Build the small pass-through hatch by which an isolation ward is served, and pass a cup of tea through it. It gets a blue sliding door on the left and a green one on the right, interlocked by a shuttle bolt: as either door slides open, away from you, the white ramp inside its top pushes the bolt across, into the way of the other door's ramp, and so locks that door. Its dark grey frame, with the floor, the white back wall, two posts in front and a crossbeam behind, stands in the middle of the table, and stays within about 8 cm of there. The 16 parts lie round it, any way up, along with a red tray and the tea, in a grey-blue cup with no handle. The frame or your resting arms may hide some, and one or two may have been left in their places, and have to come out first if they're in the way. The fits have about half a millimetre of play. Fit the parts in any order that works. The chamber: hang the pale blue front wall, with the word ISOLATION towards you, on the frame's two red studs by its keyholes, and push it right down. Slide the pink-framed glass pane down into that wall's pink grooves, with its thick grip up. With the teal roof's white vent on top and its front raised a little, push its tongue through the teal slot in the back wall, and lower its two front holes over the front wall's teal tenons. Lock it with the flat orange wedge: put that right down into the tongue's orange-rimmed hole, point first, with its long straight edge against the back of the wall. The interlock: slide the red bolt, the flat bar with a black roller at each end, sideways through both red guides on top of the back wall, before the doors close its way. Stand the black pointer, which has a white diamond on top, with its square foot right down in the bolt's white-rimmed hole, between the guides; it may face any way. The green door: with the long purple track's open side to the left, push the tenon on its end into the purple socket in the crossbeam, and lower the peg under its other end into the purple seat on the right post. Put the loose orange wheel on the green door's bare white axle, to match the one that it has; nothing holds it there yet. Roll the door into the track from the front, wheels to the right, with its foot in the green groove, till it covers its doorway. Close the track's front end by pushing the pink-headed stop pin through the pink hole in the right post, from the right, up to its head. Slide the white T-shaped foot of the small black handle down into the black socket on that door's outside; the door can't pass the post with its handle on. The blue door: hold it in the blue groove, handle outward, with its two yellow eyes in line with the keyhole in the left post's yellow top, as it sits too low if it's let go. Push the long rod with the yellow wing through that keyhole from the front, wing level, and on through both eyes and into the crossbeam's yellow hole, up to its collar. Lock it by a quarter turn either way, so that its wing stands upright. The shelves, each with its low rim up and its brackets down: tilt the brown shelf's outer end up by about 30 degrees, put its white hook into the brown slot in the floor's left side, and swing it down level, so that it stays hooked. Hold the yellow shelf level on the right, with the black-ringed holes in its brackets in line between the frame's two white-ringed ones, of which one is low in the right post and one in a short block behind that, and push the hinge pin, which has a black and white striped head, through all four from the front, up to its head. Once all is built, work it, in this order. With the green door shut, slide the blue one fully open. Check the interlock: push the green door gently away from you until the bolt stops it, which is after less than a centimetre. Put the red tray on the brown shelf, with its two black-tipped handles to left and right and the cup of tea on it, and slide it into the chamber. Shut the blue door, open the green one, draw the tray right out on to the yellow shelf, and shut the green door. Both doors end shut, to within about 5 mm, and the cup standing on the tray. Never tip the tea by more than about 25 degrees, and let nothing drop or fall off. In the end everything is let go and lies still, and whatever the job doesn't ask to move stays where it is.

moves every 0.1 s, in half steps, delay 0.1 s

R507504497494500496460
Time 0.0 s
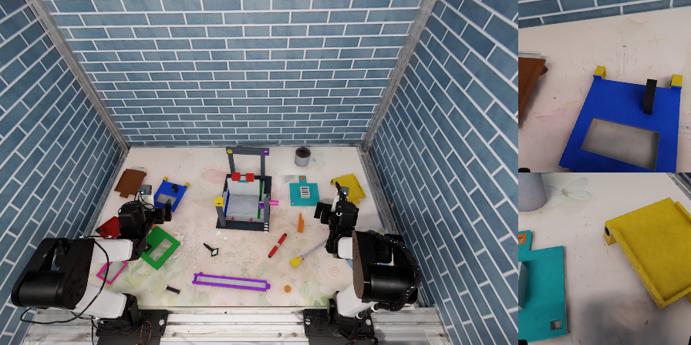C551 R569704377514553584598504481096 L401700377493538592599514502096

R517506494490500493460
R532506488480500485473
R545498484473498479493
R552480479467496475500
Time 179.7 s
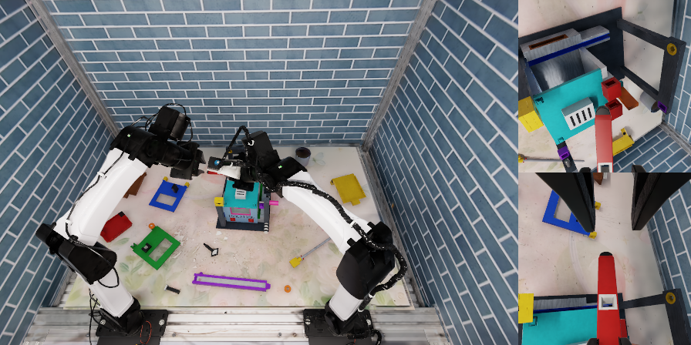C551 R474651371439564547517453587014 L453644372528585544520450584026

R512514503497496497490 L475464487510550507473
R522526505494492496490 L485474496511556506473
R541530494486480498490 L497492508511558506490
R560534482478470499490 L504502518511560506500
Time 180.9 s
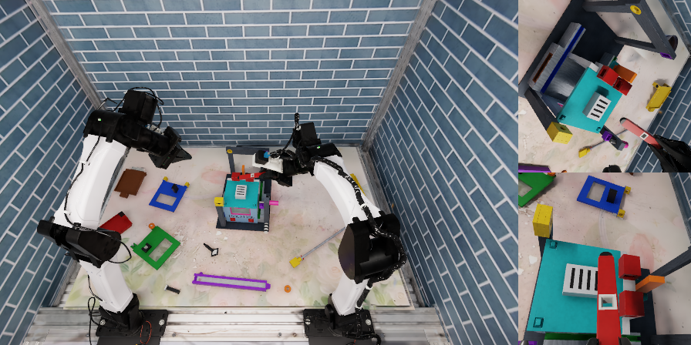C551 R503660377426564520505475597014 L446640379548580536566440545000

R552518503477488528490 L514524535514540498500
R547516503480490529490 L515528539518544496500
R544512504482492528490 L518530545522550495500
R542516505482494528490 L519534551525554493500
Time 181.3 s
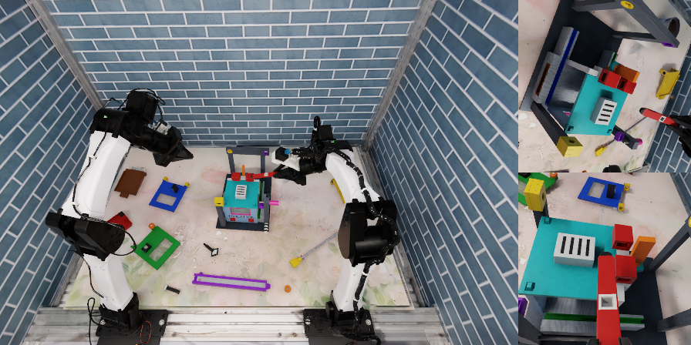C551 R514666382420558515506483598014 L446644383554578531574438528000

R539518504482496528490 L518538553527556492500
R537522503483496530490 L519542551528556489500
R535524504483498530490 L521540547532556488500
R528524505484498532490 L521540546534554487500
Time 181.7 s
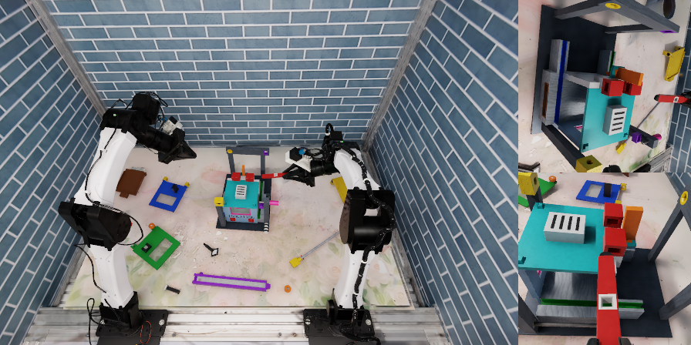C551 R522674386415551512508491599014 L446652390563574524576435500000

R524522505485500531490 L522542543535554486500
R512518501486500528490 L521548541535554484500
R504512500486500528490 L520556539534552483500
R488508499487498525490 L519562537533552481500
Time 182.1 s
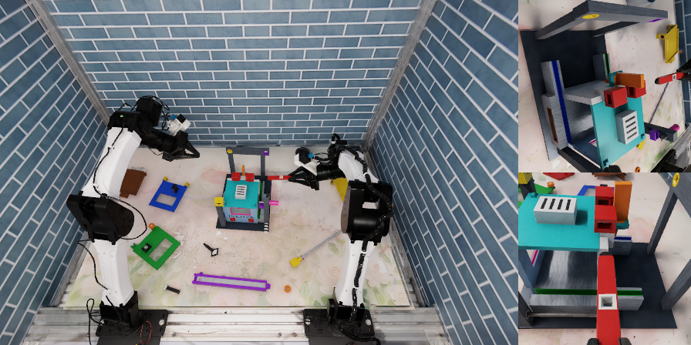C551 R525679388411544511509494599014 L447657395570568520571434475000

R479510498485498524490 L520562535535550480500
R473504499488498521490 L521560532537550479500
R469498499489498518490 L520560526537548479500
R466496493486498517490 L520558524538546476500
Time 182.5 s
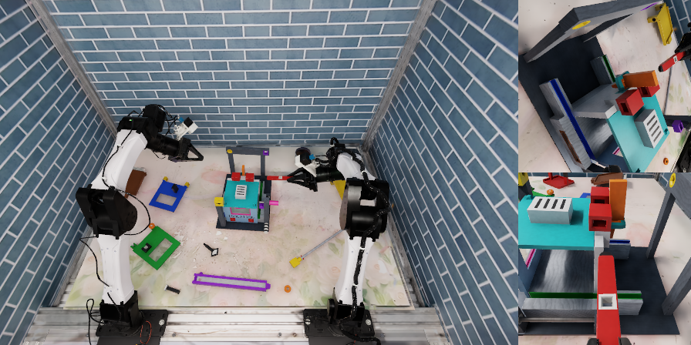C551 R524681390409539510509494599014 L448665399578561514559436451000

R469498490485498516490 L520560520539544476500
R474498490484500514490 L518560516540544473500
R476494491485500511490 L519558513540542473500
R475490489485500511490 L520556511541540470500
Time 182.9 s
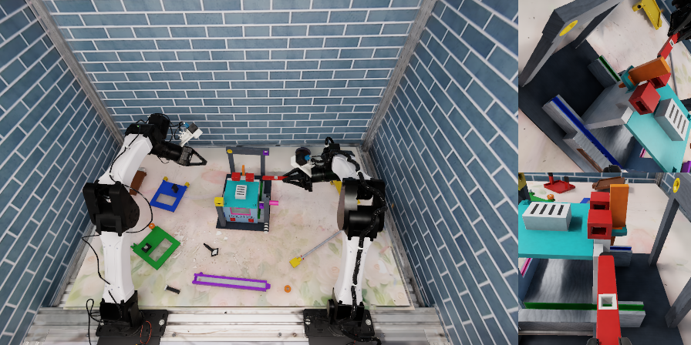C551 R520683390408538509508496600014 L449673401584553508543444429000

R475486489487500510490 L520556506541538470500
R476484487489500509490 L520552500543536469500
R476480487491500509490 L520550500545534469500
R480478485492500506490 L518546496544532467500
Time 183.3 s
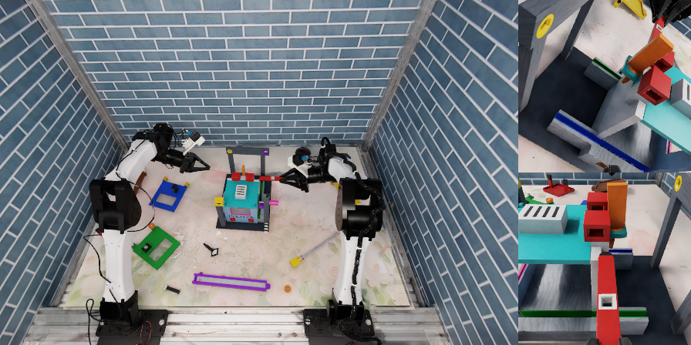C551 R518684391407536509509498600014 L451681400590544503524456413000

R486478484492498506490 L517546494546530466500
R491480484491498504490 L520544486546530466500
R495480485491500504490 L524542480546528466500
R495480485491500504490 L526534480546526466500
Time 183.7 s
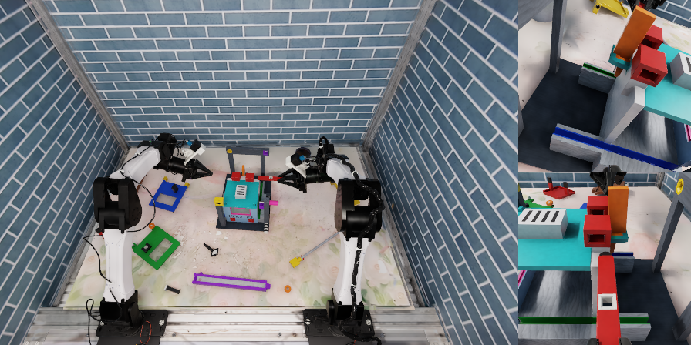C551 R516684391407536509509498600014 L453688398594533498506478403000

R495480485493500503490 L529530476546524466500
R495480485494498505490 L533516481541522468500
R496482486495498504490 L535508484533518472500
R496486491 L542496490522512477500
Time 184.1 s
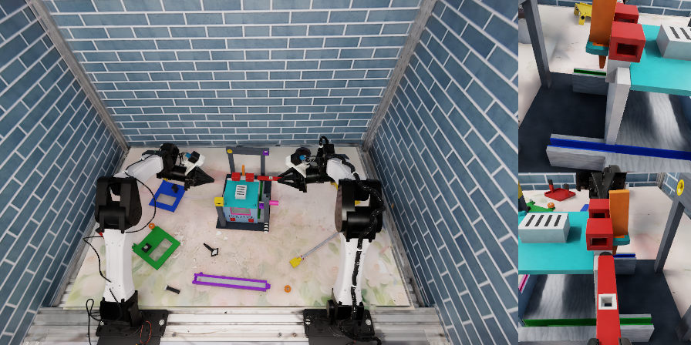C551 R516683390407535508509502600014 L455692396597525496497497400000

R498490496 L545498488511510480500
R497492499 L544490491504506485500
R498494501 L539472498504506485500
R499494503 L532466499502504486500
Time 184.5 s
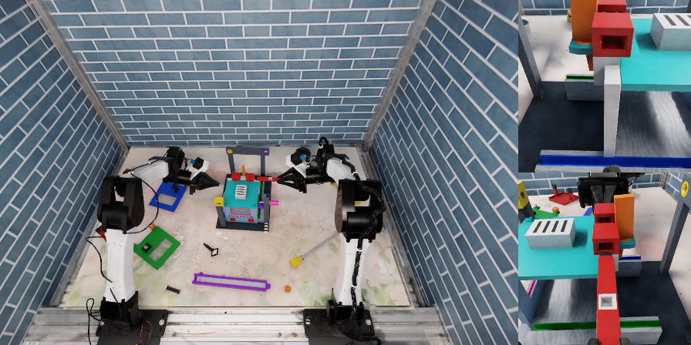C551 R516682389406534507508503600014 L460695394597523495495499400000

R499496503 L530466498502504486500
R501498502 L532468492501504487500
R502498504 L533470491499504487500
L532470492500506489500
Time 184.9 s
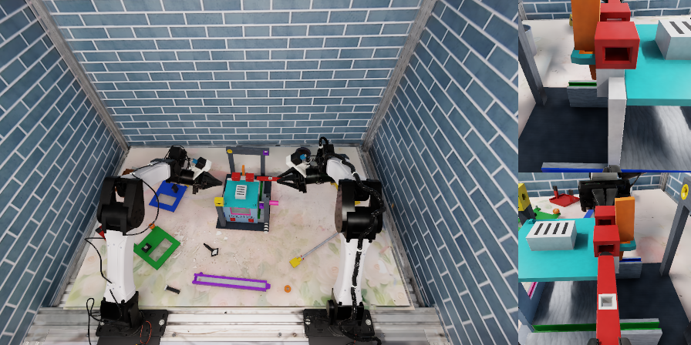C551 R516682389406534507508503600014 L462695394597522496496500400000

L524472494500506489500
L517472494500506489500
L514474496500504489500
L513474494500506489500
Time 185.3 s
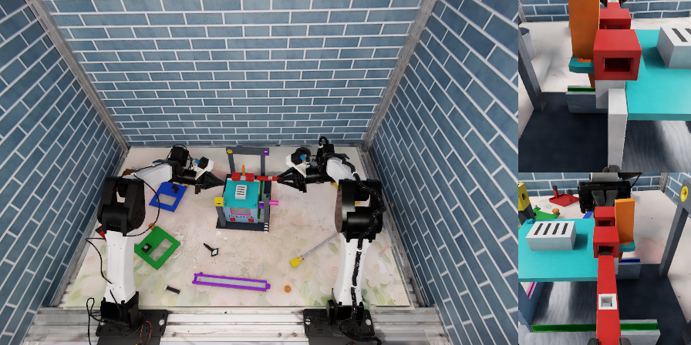C551 R516681389406534507508502600014 L463695395597522496496500400000

L514474492498506490500
L511476491499506492500
L510480493499504494500
L505484498
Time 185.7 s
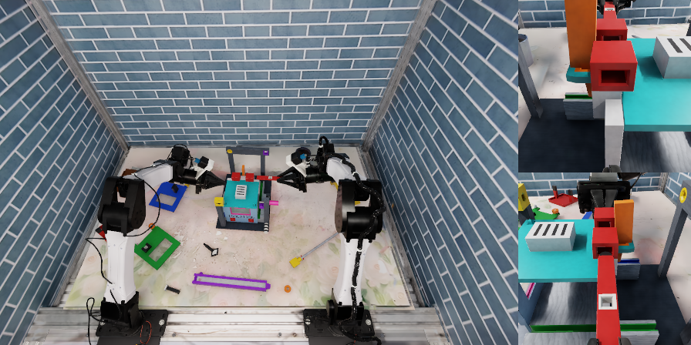C551 R516681389406534507508501600014 L465693393598518493493499400000

L501488502
L500494504
hold
hold
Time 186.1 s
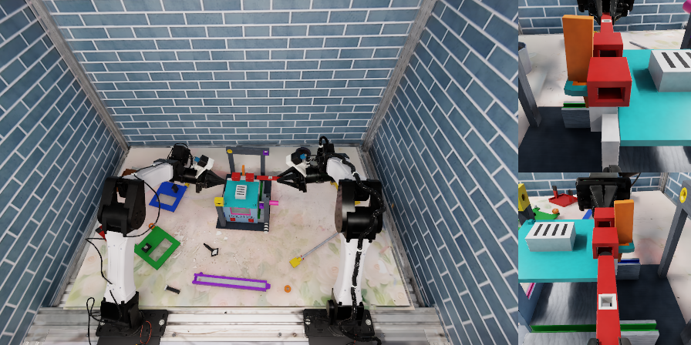C551 R516681389406534507508501600014 L465691394598517493493500400000

L498504501
L498504501
L498504501
L498504501
L498504501
hold
L498504501
hold
R503502501500500500508 L504504500501500502508
R506502499 L508504499
R504502500 L511504500
R502504499 L514504498
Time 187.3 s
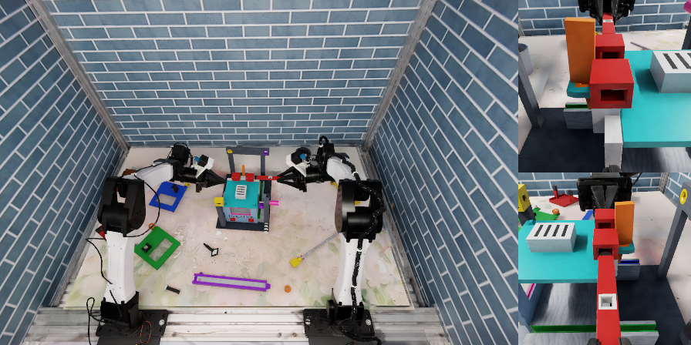C551 R516681389406534507508501600014 L465691394598517493493501400000

R496506500 L511506495
R489506500 L508506494
R485506500 L505506496
R485506500 L503506497
